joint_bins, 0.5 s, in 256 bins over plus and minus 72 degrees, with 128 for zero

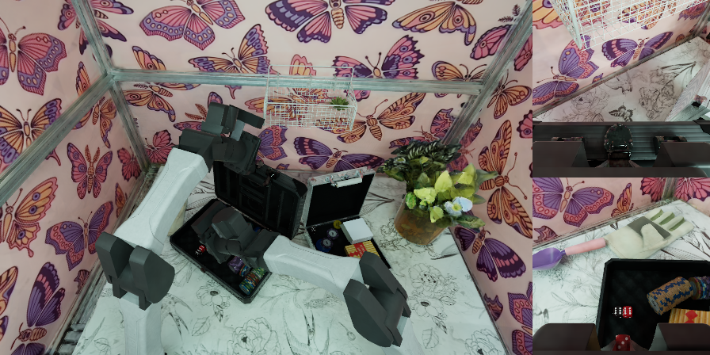R joints 58 128 104 -10 -3 -1, 318 212 98, 40 72 -57, 87 -50 -2, 12. L joints -19 113 126 -53 12 9, 472 117 281, 64 -43 -63, -55 -83 1, 19. Camera -82 47 822, 69 3 -72, 5 -100 2

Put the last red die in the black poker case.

128 146 140 133 128 128 22 128 128 128 128 128 128 0
